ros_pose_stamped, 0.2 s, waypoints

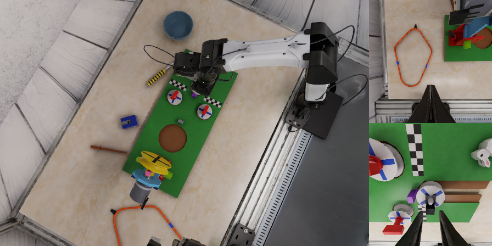R 362 -170 70, -1 1 -100, 0 -100 -1, 32. L 222 301 200, 40 0 -92, -1 -100 0, 0. Camera 318 72 845, 6 -12 -99, -89 -46 0
right_pose: {position: {x: 0.3619, y: -0.1705, z: 0.0695}, orientation: {x: -1.000, y: -0.001, z: 0.005, w: 0.003}}
right_gripper: {position: 0.0315}
left_pose: {position: {x: 0.2225, y: 0.3012, z: 0.2005}, orientation: {x: 0.979, y: -0.006, z: 0.204, w: 0.001}}
left_gripper: {position: 0.0000}

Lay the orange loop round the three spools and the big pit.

right_pose: {position: {x: 0.3469, y: -0.1897, z: 0.1089}, orientation: {x: -0.999, y: 0.011, z: -0.031, w: 0.015}}
left_pose: {position: {x: 0.1730, y: 0.3029, z: 0.1938}, orientation: {x: 0.986, y: -0.043, z: 0.159, w: -0.007}}
